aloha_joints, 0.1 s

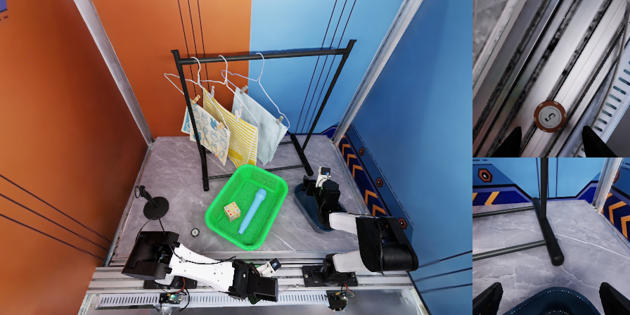R joints 1 83 21 42 9 3, 378 -323 108, 94 -14 -32, -15 -99 1, 93. L joints -99 91 51 -32 -15 -37, -16 -21 30, 19 -32 -93, -87 -50 -1, 61. Camera -129 54 877, 64 -1 -77, -1 -100 0
[-1.734, 1.592, 0.891, -0.556, -0.262, -0.654, 0.65, 0.014, 1.445, 0.364, 0.729, 0.153, 0.047, 1.00]

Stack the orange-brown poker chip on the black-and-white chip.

[-1.723, 1.621, 0.852, -0.477, -0.258, -0.643, 0.61, 0.014, 1.445, 0.364, 0.729, 0.153, 0.047, 1.00]
